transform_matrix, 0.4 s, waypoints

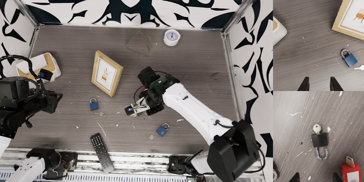R 240 -98 83, -5 17 -98, 89 46 3, 47. L 254 276 168, 56 -14 -82, -26 -97 -1, 32. Camera 66 -47 777, 34 0 -94, 3 -100 1
right matrix: -0.454 0.890 -0.051 0.240 0.873 0.455 0.175 -0.098 0.179 0.034 -0.983 0.083; gripper: 0.047
left matrix: 0.788 -0.257 0.559 0.254 -0.218 -0.966 -0.138 0.276 0.575 -0.012 -0.818 0.168; gripper: 0.032

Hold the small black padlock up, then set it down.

right matrix: 0.017 0.995 0.102 0.244 0.974 -0.039 0.224 -0.178 0.227 0.096 -0.969 0.123; gripper: 0.048
